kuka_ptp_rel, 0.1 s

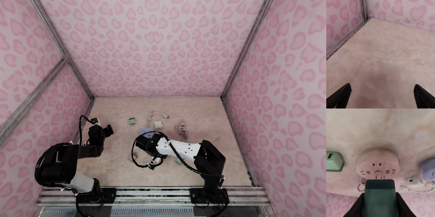R joints 61 103 76 -62 29 -89, 231 -59 97, 43 -22 -87, 50 87 3, 39. L joints 2 90 24 39 -13 -11, 389 359 78, 86 26 -44, 33 -94 8, 93. Camera -114 -64 891, 64 1 -77, 0 -100 -1

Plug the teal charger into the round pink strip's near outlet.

R: PTP_REL {A1 0.00, A2 0.01, A3 -0.01, A4 -0.05, A5 -0.05, A6 0.08}
R: GRIP(0.0)
